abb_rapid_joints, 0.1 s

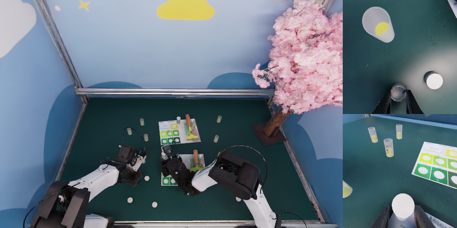R joints 59 126 54 45 26 12, 333 86 19, 80 44 -41, 48 -88 0, 35. L joints -17 77 30 -24 4 11, 237 218 16, 30 -17 -94, -49 -87 0, 22. Camera -129 64 895, 65 -1 -76, 0 -100 1
T_ROB_R: MoveAbsJ [58.5,125.8,54.0,45.0,25.7,12.3], vmax, fine, tool0;
T_ROB_R: g_MoveTo 34.7;
T_ROB_L: MoveAbsJ [-16.7,76.6,30.3,-23.8,4.4,11.5], vmax, fine, tool0;
T_ROB_L: g_MoveTo 21.8;

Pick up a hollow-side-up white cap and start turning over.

T_ROB_R: MoveAbsJ [58.8,125.3,52.8,46.0,26.2,12.0], vmax, fine, tool0;
T_ROB_R: g_MoveTo 35.7;
T_ROB_L: MoveAbsJ [-16.6,75.5,30.9,-26.2,4.5,11.6], vmax, fine, tool0;
T_ROB_L: g_MoveTo 7.8;
